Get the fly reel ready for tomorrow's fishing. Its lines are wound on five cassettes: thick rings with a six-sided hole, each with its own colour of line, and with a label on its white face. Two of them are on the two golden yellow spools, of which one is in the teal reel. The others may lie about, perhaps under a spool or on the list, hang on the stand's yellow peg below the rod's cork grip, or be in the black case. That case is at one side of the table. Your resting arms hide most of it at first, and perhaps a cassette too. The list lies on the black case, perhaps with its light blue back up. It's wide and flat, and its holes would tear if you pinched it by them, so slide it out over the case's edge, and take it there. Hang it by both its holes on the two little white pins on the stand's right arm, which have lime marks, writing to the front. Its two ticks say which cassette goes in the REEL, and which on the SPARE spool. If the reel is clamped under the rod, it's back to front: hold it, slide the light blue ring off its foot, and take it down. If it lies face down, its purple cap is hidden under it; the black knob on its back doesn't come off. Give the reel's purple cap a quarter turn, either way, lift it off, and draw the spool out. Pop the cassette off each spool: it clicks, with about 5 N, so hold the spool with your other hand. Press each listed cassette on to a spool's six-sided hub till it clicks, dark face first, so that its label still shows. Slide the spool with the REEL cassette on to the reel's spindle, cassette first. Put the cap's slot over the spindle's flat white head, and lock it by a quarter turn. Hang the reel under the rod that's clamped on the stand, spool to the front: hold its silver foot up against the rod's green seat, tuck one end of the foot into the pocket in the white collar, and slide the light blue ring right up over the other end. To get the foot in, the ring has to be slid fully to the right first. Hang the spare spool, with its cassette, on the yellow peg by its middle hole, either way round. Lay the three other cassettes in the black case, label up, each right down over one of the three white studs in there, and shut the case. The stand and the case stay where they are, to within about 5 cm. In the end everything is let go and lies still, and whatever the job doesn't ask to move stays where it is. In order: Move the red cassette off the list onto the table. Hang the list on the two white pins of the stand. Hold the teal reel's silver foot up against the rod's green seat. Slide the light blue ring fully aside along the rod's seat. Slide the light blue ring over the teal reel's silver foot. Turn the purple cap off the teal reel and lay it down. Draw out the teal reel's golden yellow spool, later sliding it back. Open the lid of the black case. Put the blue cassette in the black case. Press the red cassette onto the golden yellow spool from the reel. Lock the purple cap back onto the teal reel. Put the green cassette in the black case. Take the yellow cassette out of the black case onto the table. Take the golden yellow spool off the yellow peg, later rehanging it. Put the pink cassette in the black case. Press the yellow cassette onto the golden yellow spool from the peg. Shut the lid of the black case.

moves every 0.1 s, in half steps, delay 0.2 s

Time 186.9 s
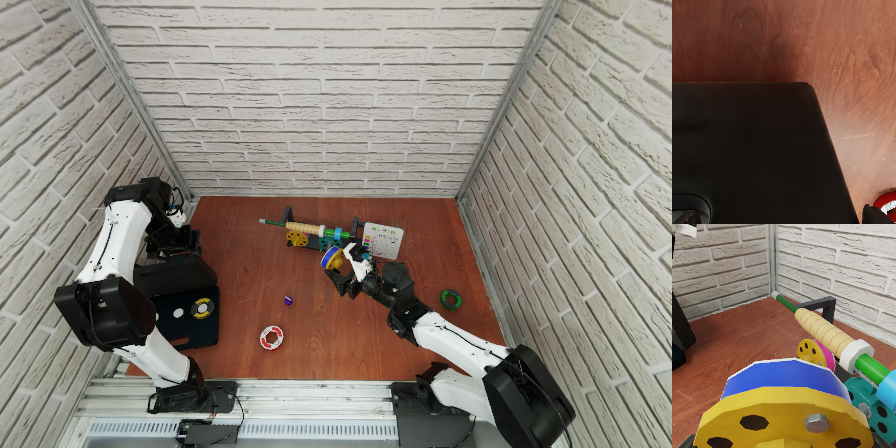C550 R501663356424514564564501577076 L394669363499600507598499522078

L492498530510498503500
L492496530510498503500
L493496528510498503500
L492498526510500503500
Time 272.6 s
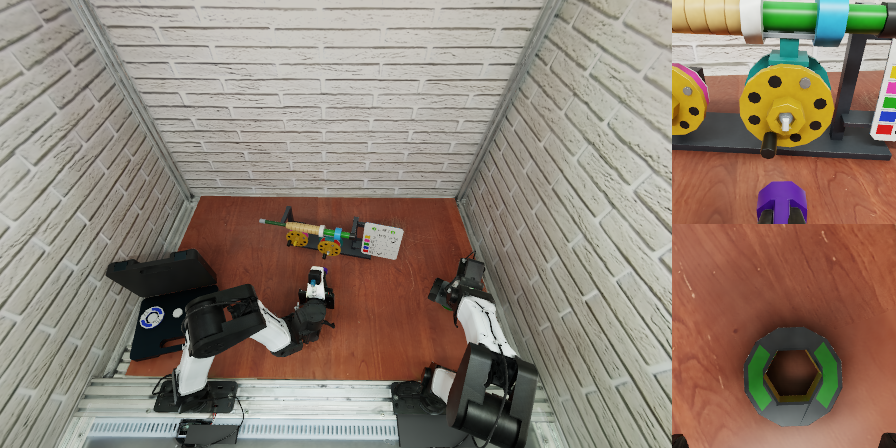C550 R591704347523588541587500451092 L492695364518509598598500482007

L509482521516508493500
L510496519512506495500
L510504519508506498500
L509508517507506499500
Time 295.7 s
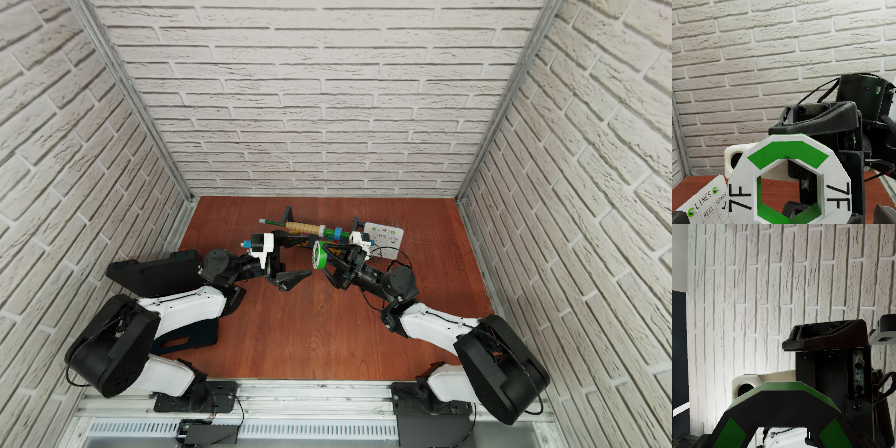C550 R491642348411472536471596504066 L486641347597477510512509401089

L522500506
L525502505
L525506505
L524504502497500501500
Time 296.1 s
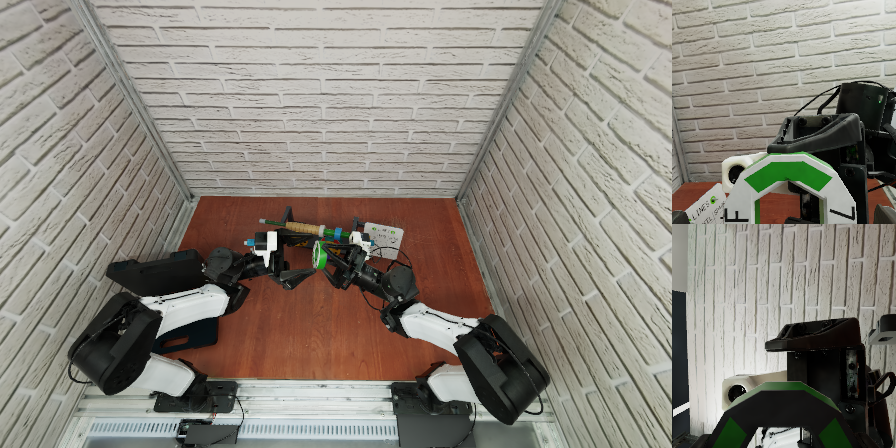C550 R491642348411472536471596504066 L488639347597476510512509401089

L520506502
L514508503
L511510504
L510510503
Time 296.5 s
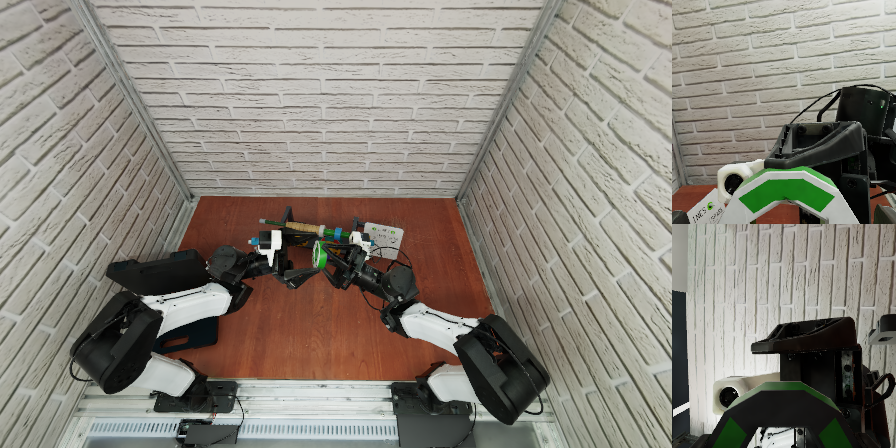C550 R491642348411472536471596504066 L490638347597476509512510401089

L510510503
L509510500
L508508502
L504502500
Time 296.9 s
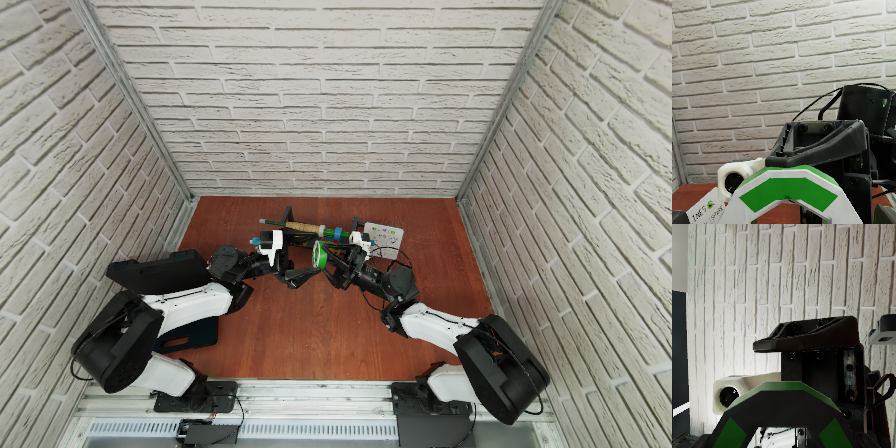C550 R491642348411472536471596504066 L491639347597477510512509401089

hold
hold
L500500500500500500494
L500500500500500500494
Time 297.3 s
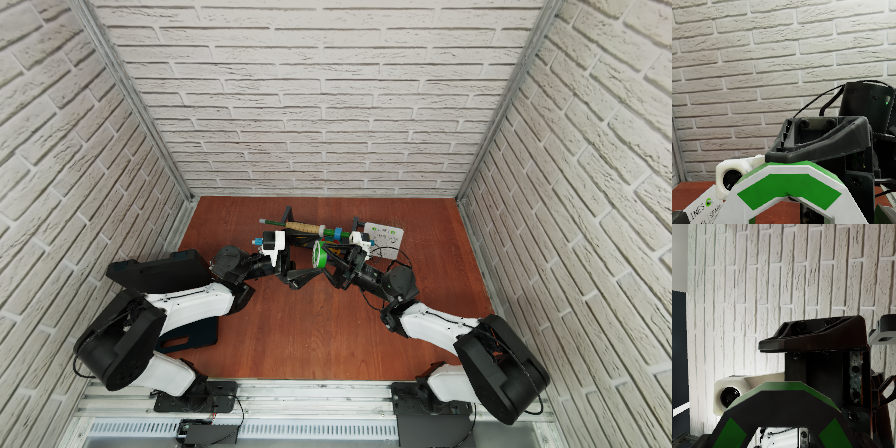C550 R491642348411472536471596504066 L492640348597477510513508401089

L498500499500502500488
L498500499500502500488
L498500499500502500488
L498500499500502500488
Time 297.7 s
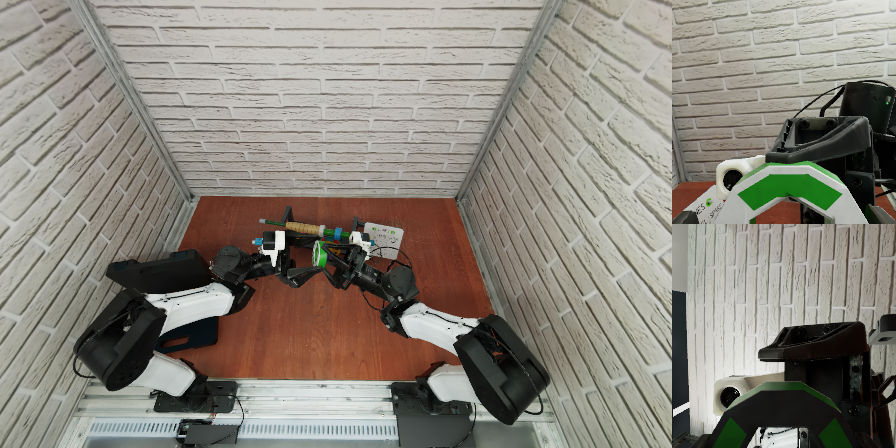C550 R491642348411472536471596504066 L492640348597477510513508401074

L499500502500500500488
L499498502500498500488
L500500500500500500494
L499498502498500499494
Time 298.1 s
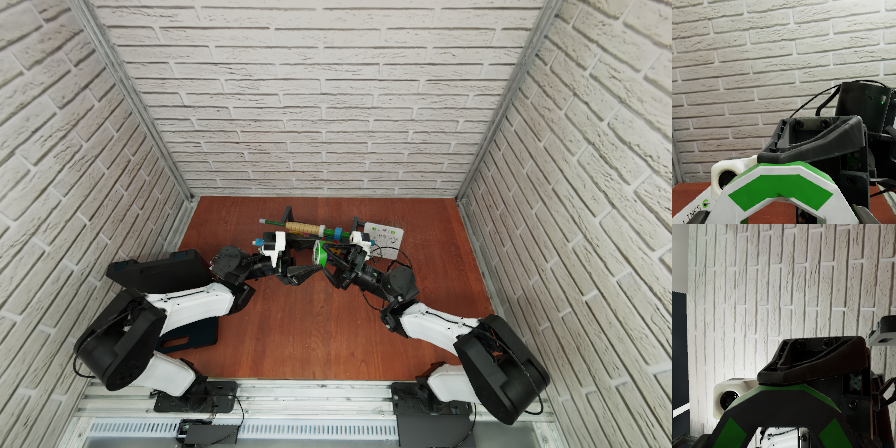C550 R491642348411472536471596504066 L492640347597477509511509401066

L499500502498498499494
L500498500500500500504
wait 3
R500500500500500500528
R500500500500500500528
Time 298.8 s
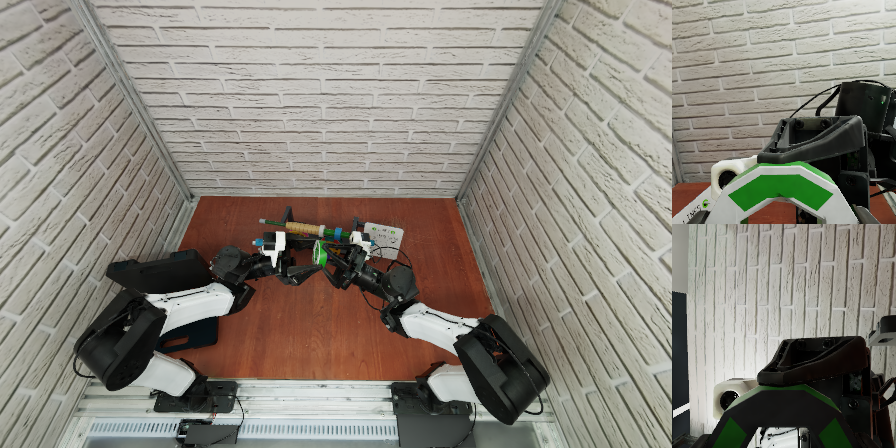C550 R491642348411472536471596504066 L492640347597477509511509401066

R500502500500500500518
R500504500
R500506500
R499506502
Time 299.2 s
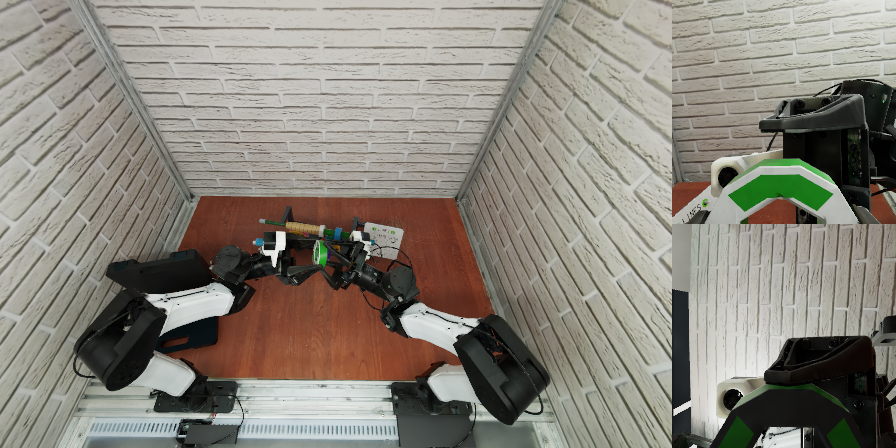C550 R491641348411471536471595505092 L492640347597477509511508401066

R500506500
R500506500
R507508495498498499500
R516510488
R530514483498496499500 L499500502
R546518475 L499500502498498499500
R556520479499500502500 L486508504491490500500
R556520481499502502500 L475516504486482501500
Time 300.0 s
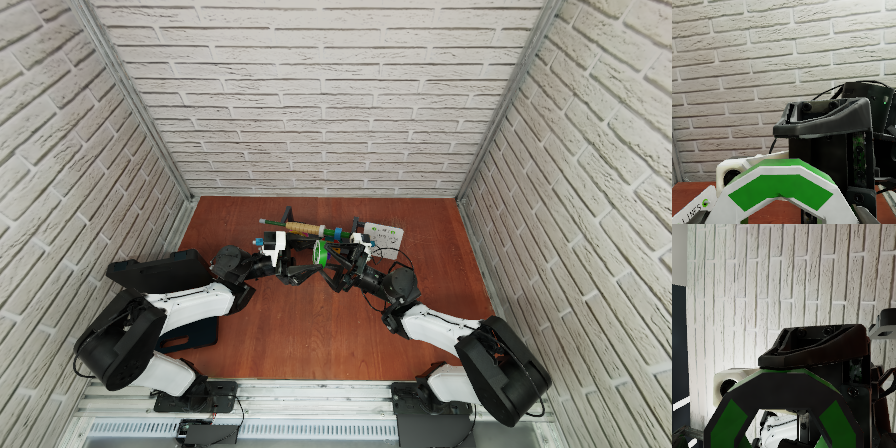C550 R494643346410472534472596504092 L492640347597477509511508401066

R538514485 L453530501475472504500
R522506489 L436540499468464505500
R510500490 L426546502463458504500
R510502494 L423552507460456505500
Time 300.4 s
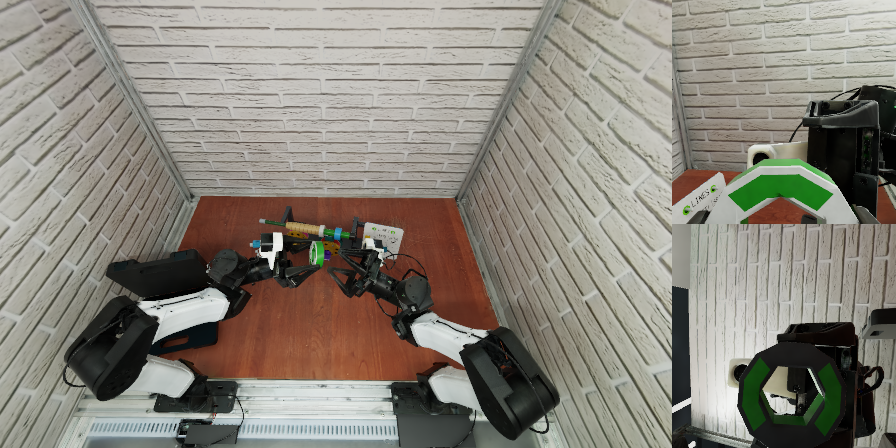C550 R500645344411472535472596505092 L487642347595479521522500402066

R509504496 L422560509458454506500
R509504496 L422566509457454508500
R508504498 L421570506456454509500
R504504500 L421574506454456508500
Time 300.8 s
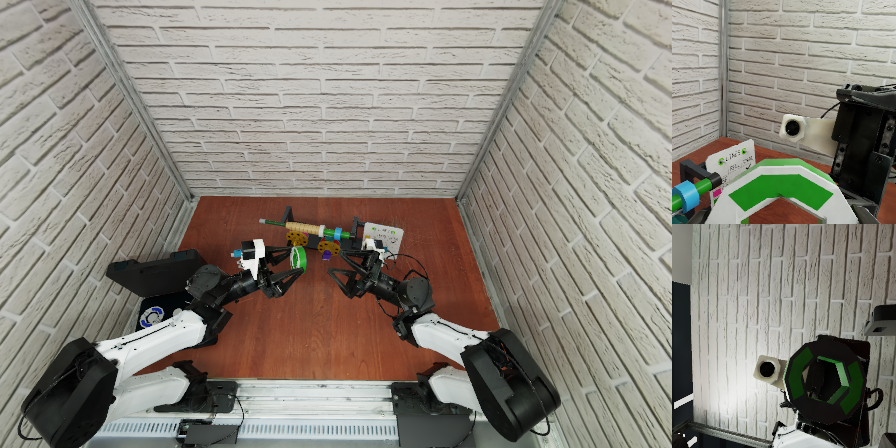C550 R500644343411471534471596505092 L476646346589485544542486410066

L421580506453456510500
L421586506451456509500
L420588503451454509500
L419590500451454509500
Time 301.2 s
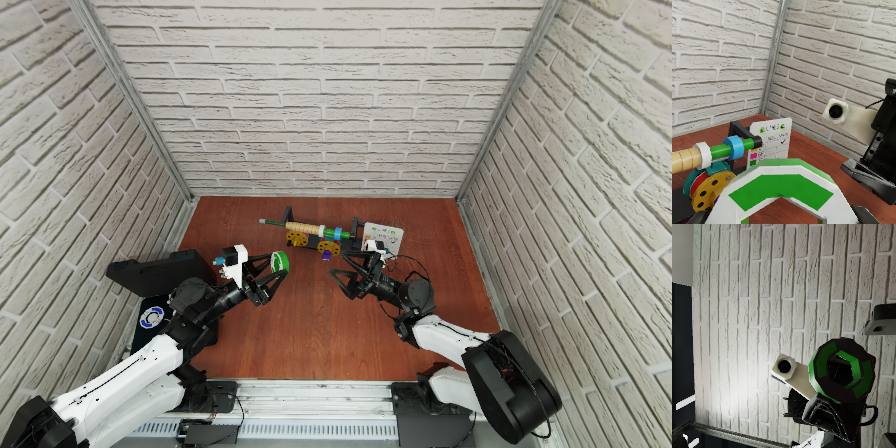C550 R501645343411471535471596504092 L464650345577495563560473425066

L418588499451454509500
L418590499451456509500
L418586499451456509500
L420574496455456507500
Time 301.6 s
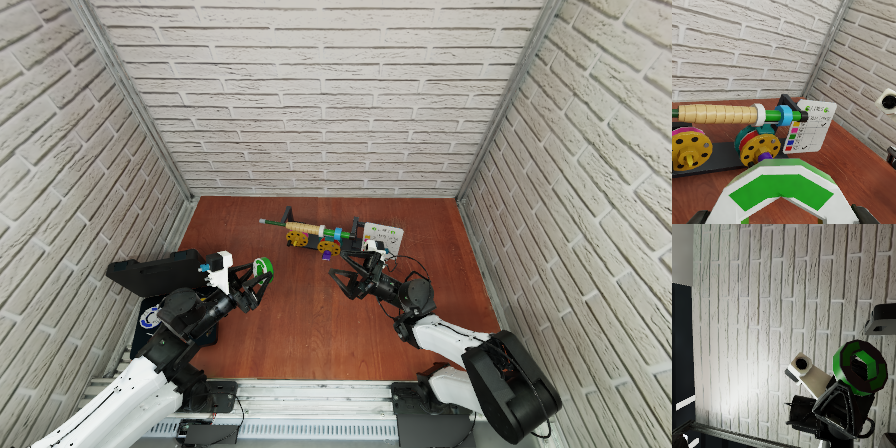C550 R501645343411471535471596504092 L453657344561509578575462445066

L421562494458456506500
L420548492463456504500
L420544492464456503500
L420544492466456504500
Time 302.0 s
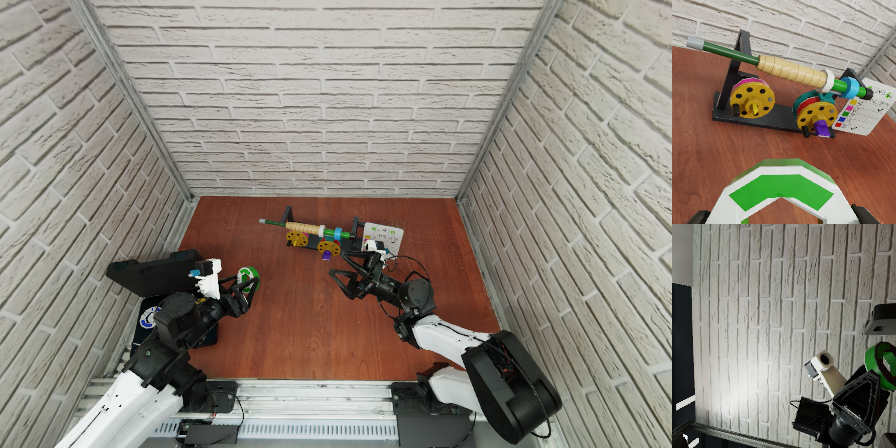C550 R501645343411471535471596504092 L441666344543528586585457471066

L421544490464458503500
L422542488467458502500
L422542488467458502500
L426544488467460502500
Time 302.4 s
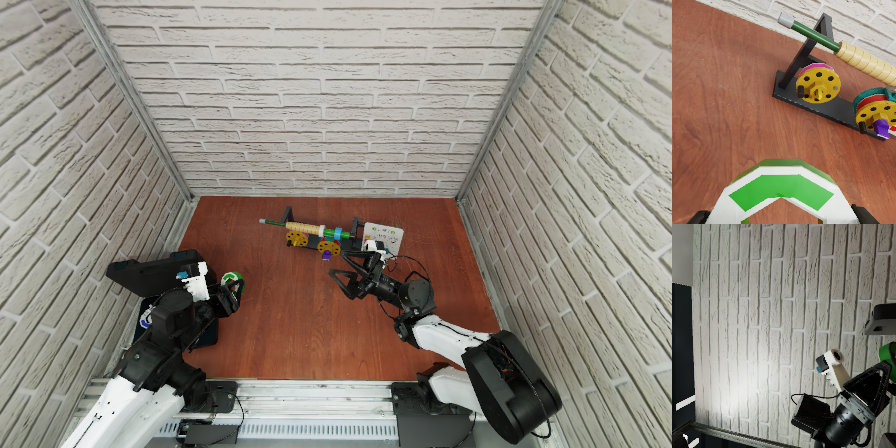C550 R501645343411471535471596504092 L429671343523543587590456499066

L426546488466460504500
L426542488466460504500
L429540487467460502500
L426538488469460503500
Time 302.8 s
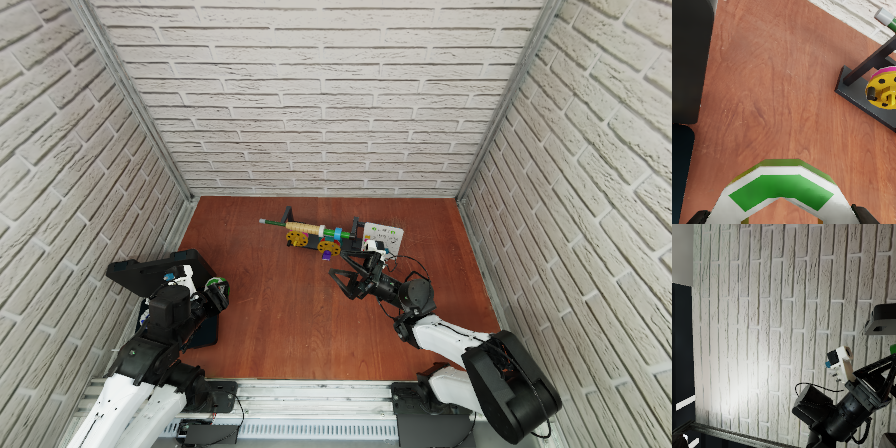C550 R501645343411471535471596504092 L417677341503558581588460525066

L427538487469460503500
L427536487470460504500
L429534487470460504500
L427534487470458504500
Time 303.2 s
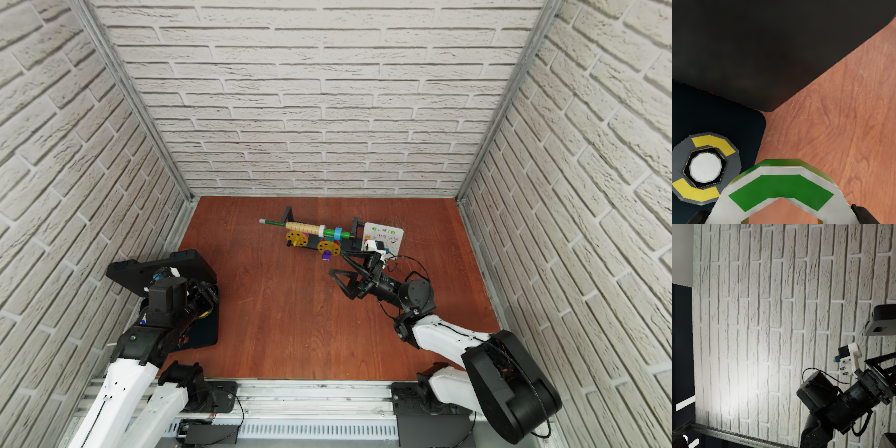C550 R501645343411471535471596504092 L406683340485571568580469550066

L426532488470458504500
L425532486472458505500
L425532487472458505500
L425532486472458505500
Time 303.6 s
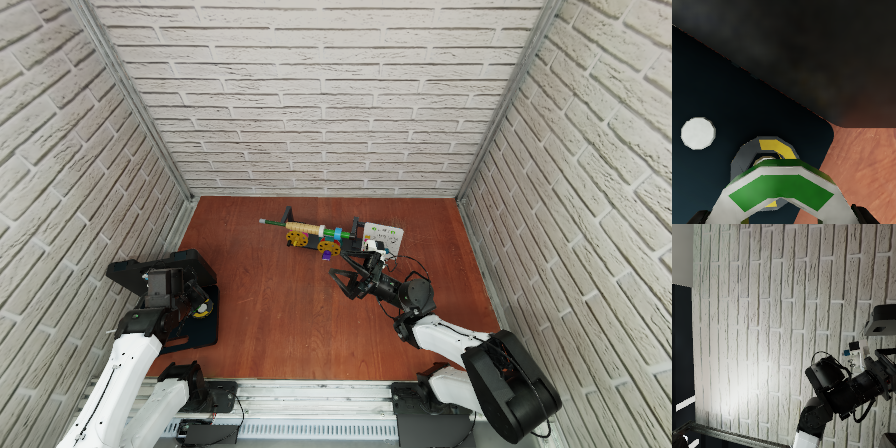C550 R501645343411471535471596504092 L394689339471582550568481571066

L430536490475462507500
L437540494478466506500
L452534496485474506500
L465530501493482505500
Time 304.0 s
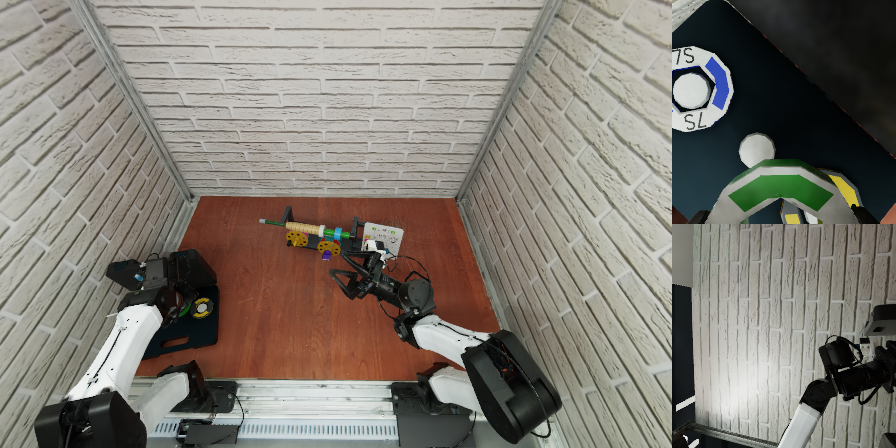C550 R501645343411471535471596504092 L384696337462588529553495585066

L475524507500490504500
L482526508501492503500
L486526501499494502500
L490530494496496503500
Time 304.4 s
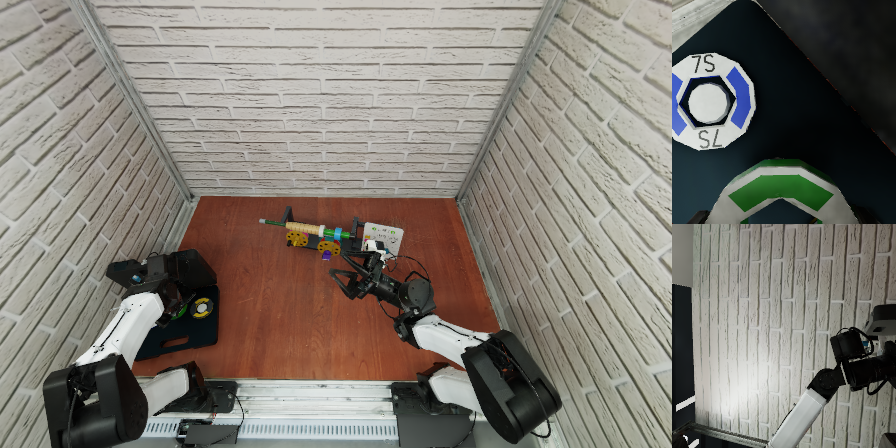C550 R501645343411471535471596504092 L380700339459588525547498588066

L492532489496496503500
L494536485493496501500
L495538484493496501500
L495536484493496501500
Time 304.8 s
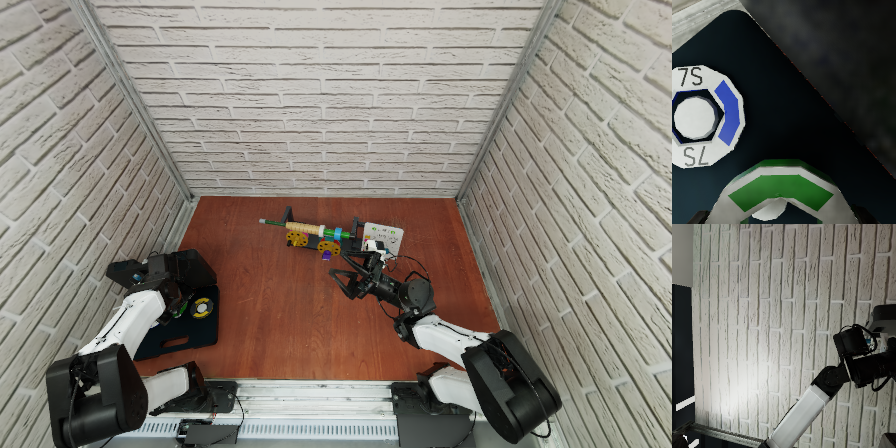C550 R501645343411471535471596504092 L379702341459587525547497588066

L495536484493496501500
L496530482493496501500
L496524482495496502500
L497518480496496500500
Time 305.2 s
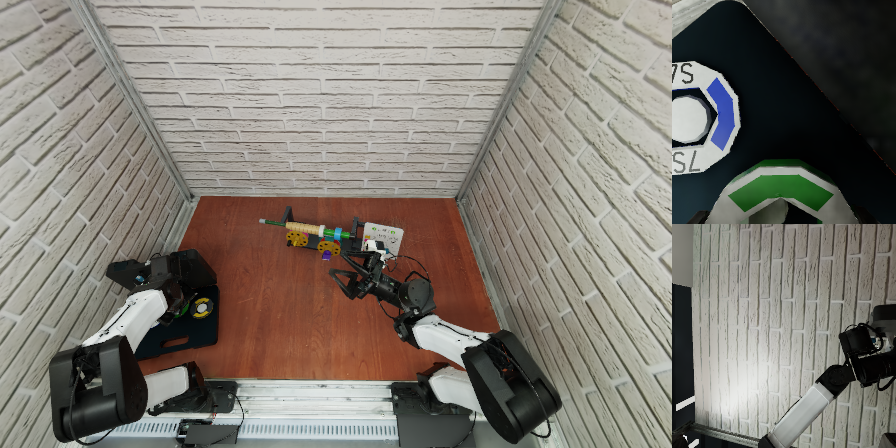C550 R501645343411471535471596504092 L379705341459588524547498588066

L497518480494496499500
L498518478493496501500
L500518479493498501500
L499516481494498499500
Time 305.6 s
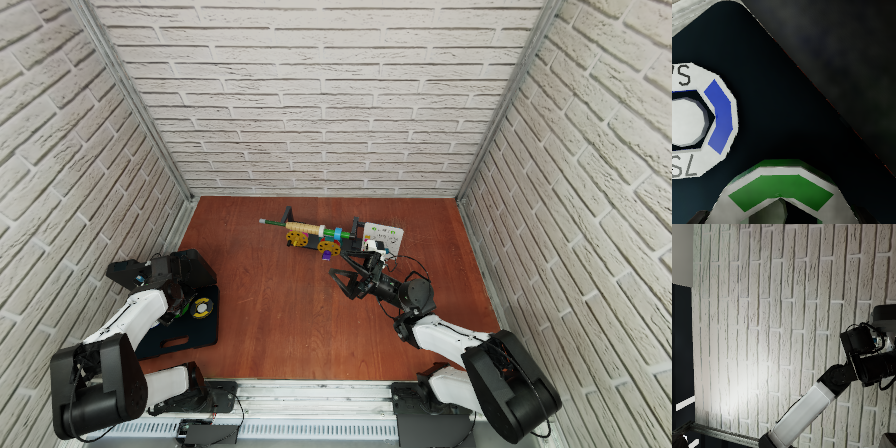C550 R501645343411471535471596504092 L379705341458588525547497588066

L498510487
L498504495
hold
hold
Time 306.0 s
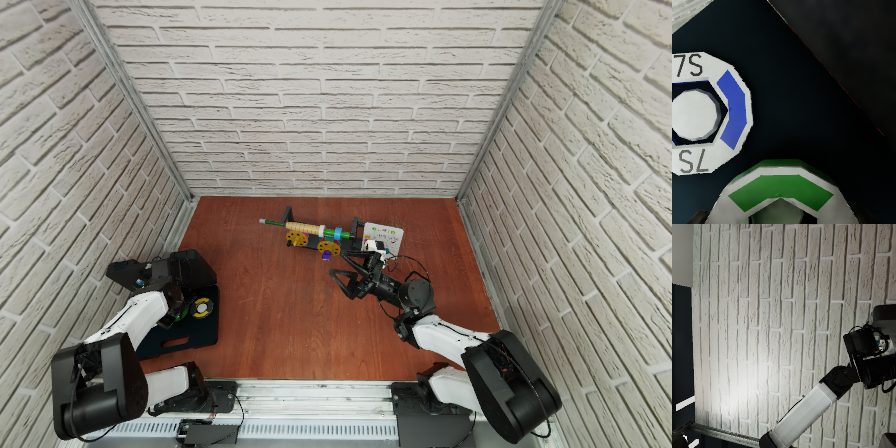C550 R501645343411471535471596504092 L378707339458588522545499589066

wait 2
L500502500
L499504502499502502500
L499508502
L498508503
L498510503
L498510503
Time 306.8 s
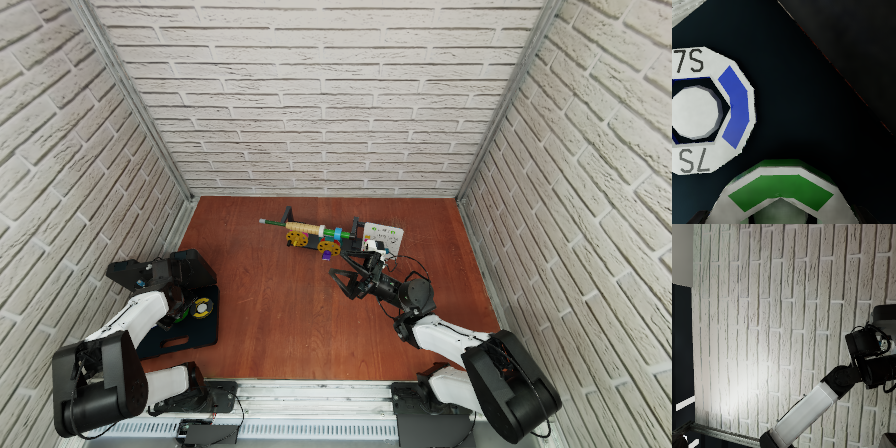C550 R501645343411471535471596504092 L379709338459589521545500589066

L498506503
L498502503
hold
hold
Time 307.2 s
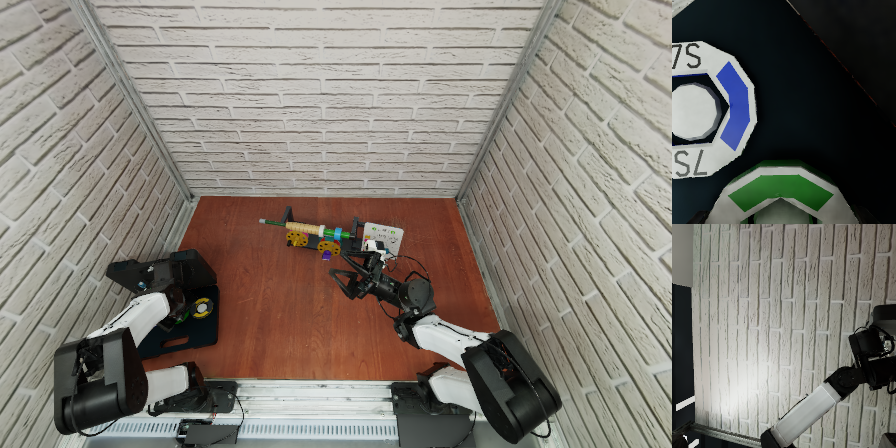C550 R501645343411471535471596504092 L378710338458588521545500589066

L500498504
hold
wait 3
L500500504
L499502506
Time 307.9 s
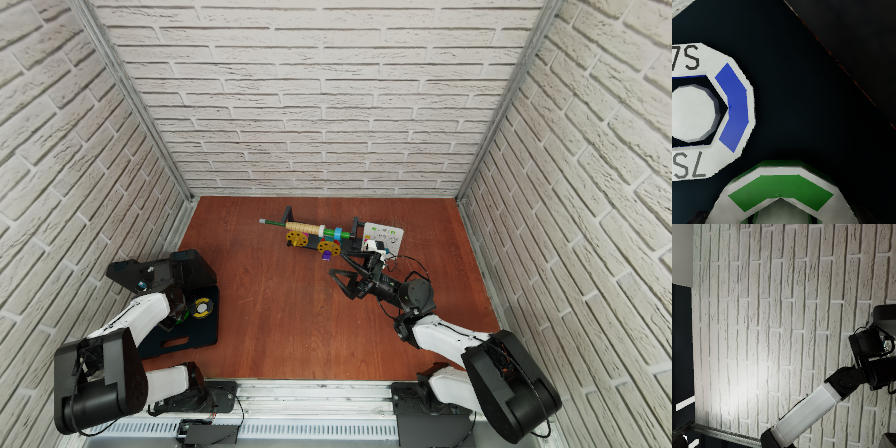C550 R501645343411471535471596504092 L378710339458588522546500589066

L499508506
L499510506
L501512503
L501514498
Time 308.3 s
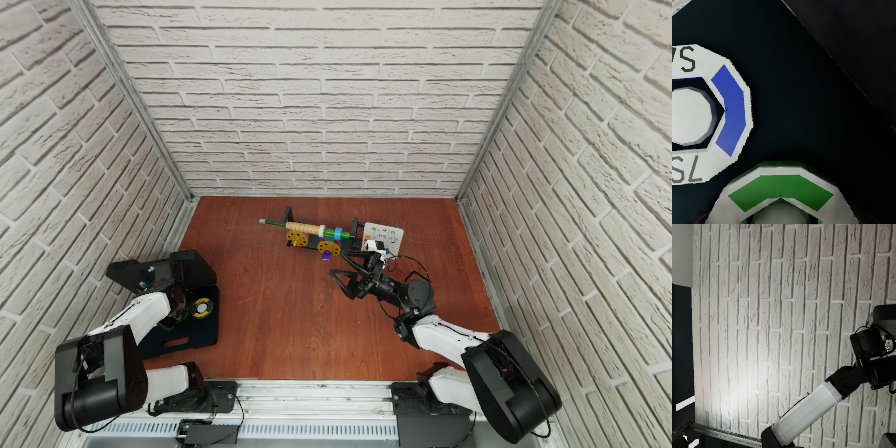C550 R501645343411471535471596504092 L378711339458588521546501589066

L501510498
L502508501
L501502503
hold
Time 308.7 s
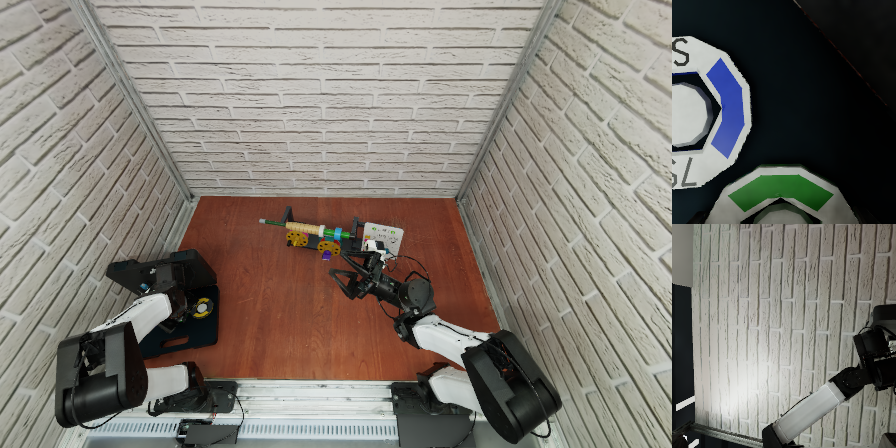C550 R501645343411471535471596504092 L378713339457588522546500589066

hold
hold
L503502499501500498514
L503502499499500497511
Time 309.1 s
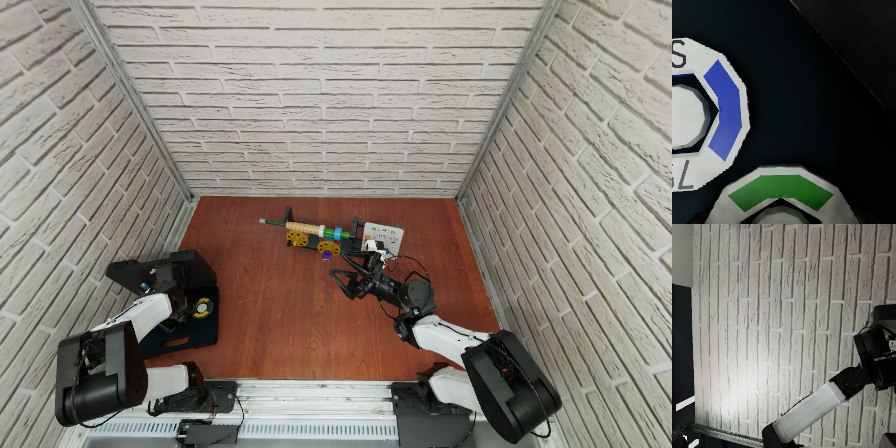C550 R501645343411471535471596504092 L378713339457588522546500589066

L503502499499500497507
hold
hold
hold
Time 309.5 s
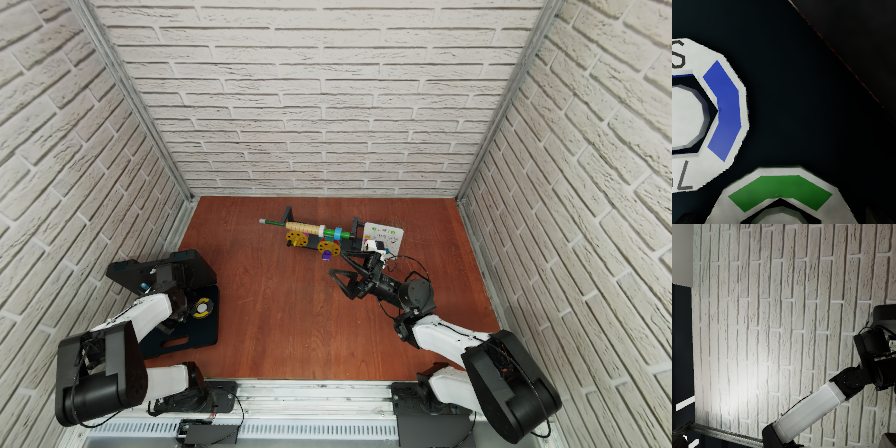C550 R501645343411471535471596504092 L378713339457588522546500589077

L502502497
L501502494
L501494489494500499500
L503486483492500498500
